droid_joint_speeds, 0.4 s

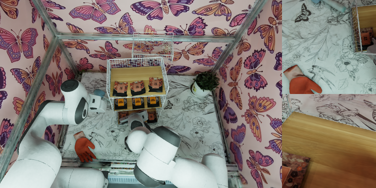R joints 79 44 -28 -133 24 200 61, 431 75 48, 57 12 -81, 35 -93 10, 78. L joints 0 -38 0 -158 0 121 46, 338 302 318, 2 0 -100, -1 -100 0, 78. Camera 0 20 1133, 49 0 -87, 2 -100 1

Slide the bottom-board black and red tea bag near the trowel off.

[-0.03, 0.07, 0.05, 0.02, 0.01, 0.06, 0.02, 0.00, 0.00, 0.00, 0.00, 0.00, 0.00, 0.00, 0.00, 0.00]
